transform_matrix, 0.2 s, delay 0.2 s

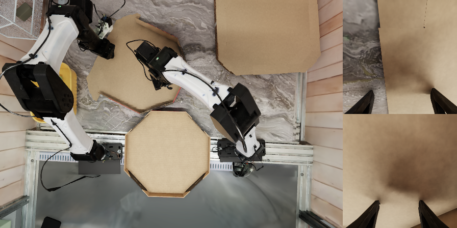R 295 9 20, 1 0 -100, 36 -93 0, 59. L 427 274 15, -3 -2 -100, -44 -90 3, 79. Camera 139 -13 739, 2 0 -100, -3 -100 0
right matrix: 0.935 0.355 0.007 0.295 0.355 -0.935 0.004 0.009 0.008 -0.001 -1.000 0.020; gripper: 0.059
left matrix: 0.896 -0.442 -0.032 0.427 -0.443 -0.896 -0.022 0.274 -0.019 0.034 -0.999 0.015; gripper: 0.079

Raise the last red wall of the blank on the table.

right matrix: 0.935 0.356 -0.007 0.295 0.356 -0.935 -0.015 0.006 -0.012 0.011 -1.000 0.010; gripper: 0.060
left matrix: 0.892 -0.451 -0.028 0.427 -0.452 -0.891 -0.045 0.267 -0.004 0.053 -0.999 0.011; gripper: 0.080
